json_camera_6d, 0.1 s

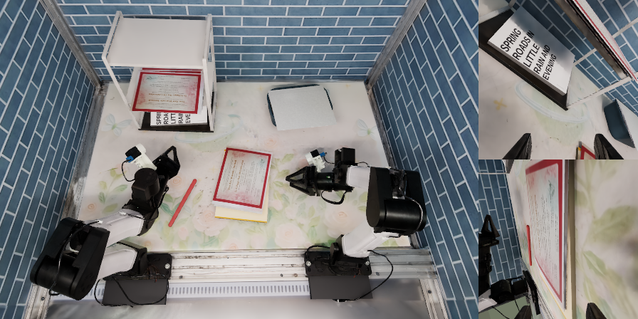R 178 75 982, -89 4 45, 41 50 76, 43. L -230 -19 938, 13 -74 66, 70 -40 -59, 52. Camera 963, 2 -46 -89
{"right": {"position": [0.178, 0.075, 0.982], "rotation": [0.191, -0.868, 0.459, 0.412, 0.495, 0.765], "gripper": 0.043}, "left": {"position": [-0.230, -0.019, 0.938], "rotation": [-0.700, -0.537, -0.471, 0.703, -0.398, -0.590], "gripper": 0.052}}

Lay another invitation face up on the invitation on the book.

{"right": {"position": [0.178, 0.075, 0.982], "rotation": [0.190, -0.867, 0.460, 0.410, 0.496, 0.766], "gripper": 0.043}, "left": {"position": [-0.241, -0.056, 0.919], "rotation": [-0.850, -0.350, -0.393, 0.520, -0.436, -0.735], "gripper": 0.052}}
